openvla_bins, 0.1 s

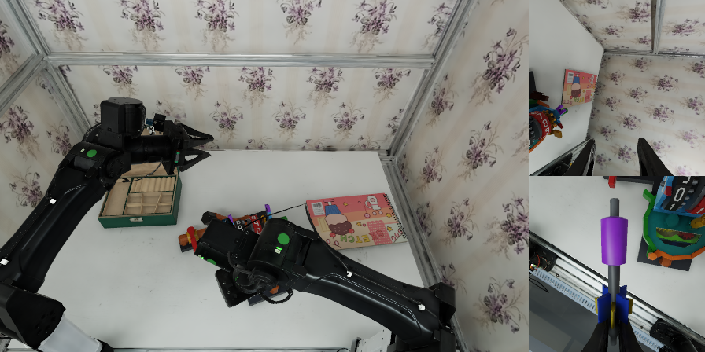R -51 218 615, -26 47 84, 86 -28 43, 8. L -134 -68 700, 80 -11 60, 33 -75 -57, 38. Camera 867, 2 -65 -76

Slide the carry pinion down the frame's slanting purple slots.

130 118 125 125 123 136 0 127 120 135 133 134 121 110
